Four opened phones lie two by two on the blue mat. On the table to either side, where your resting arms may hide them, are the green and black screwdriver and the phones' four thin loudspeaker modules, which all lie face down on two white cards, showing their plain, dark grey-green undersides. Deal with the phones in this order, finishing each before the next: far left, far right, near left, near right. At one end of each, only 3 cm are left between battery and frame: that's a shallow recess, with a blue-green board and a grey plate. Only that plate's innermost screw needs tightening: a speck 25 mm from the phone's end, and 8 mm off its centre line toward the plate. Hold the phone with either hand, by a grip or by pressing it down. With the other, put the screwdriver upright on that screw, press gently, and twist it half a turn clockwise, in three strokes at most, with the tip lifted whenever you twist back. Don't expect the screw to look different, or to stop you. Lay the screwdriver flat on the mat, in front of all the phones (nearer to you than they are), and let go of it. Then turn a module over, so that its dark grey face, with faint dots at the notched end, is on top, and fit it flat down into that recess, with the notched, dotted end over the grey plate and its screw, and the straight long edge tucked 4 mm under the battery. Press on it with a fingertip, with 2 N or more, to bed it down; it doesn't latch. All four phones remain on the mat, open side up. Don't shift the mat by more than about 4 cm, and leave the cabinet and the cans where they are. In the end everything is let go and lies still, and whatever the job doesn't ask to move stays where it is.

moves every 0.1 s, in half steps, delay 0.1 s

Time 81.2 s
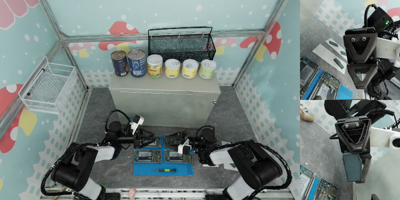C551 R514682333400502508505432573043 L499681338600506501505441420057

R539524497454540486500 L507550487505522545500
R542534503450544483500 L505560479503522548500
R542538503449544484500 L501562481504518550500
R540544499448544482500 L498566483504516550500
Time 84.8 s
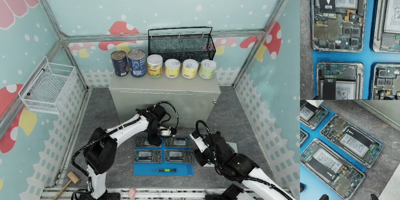C551 R548689327464576554583500555041 L504708345523597500498501400057

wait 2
L514518513
L525534521
L527538522
L524536524503498494500
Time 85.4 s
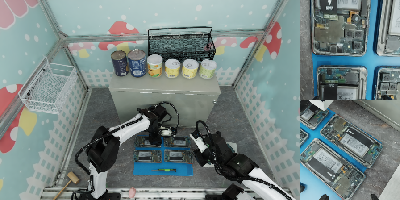C551 R548689327464576554583500555041 L506711347522598499498499400057

L522524525504498491500
L521518527505498488500
L516520521502500490500
L513518516503500492500
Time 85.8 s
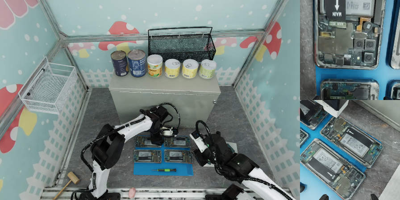C551 R548689327464576554583500555041 L508716349523597500498501400057

L509516513501500493500
L508514507501500493500
L504516503
L500518500498502496500
